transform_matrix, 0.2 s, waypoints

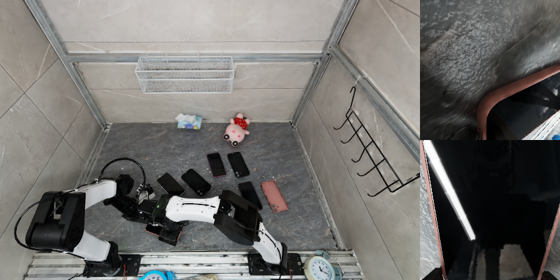R 115 78 25, -1 -2 -100, 95 -31 -1, 72. L 160 205 16, -24 -52 -82, -25 -78 57, 13. Camera -117 -57 888, 64 -1 -77, -1 -100 0
right matrix: 0.314 0.949 -0.015 0.115 0.949 -0.315 -0.015 0.078 -0.019 -0.009 -1.000 0.025; gripper: 0.072
left matrix: 0.937 -0.251 -0.242 0.160 -0.343 -0.781 -0.522 0.205 -0.058 0.573 -0.818 0.016; gripper: 0.013

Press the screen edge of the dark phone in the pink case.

right matrix: 0.314 0.949 -0.028 0.112 0.947 -0.315 -0.068 0.067 -0.074 -0.005 -0.997 0.006
left matrix: 0.923 -0.302 -0.237 0.155 -0.382 -0.791 -0.478 0.207 -0.043 0.532 -0.846 -0.008; gripper: 0.003
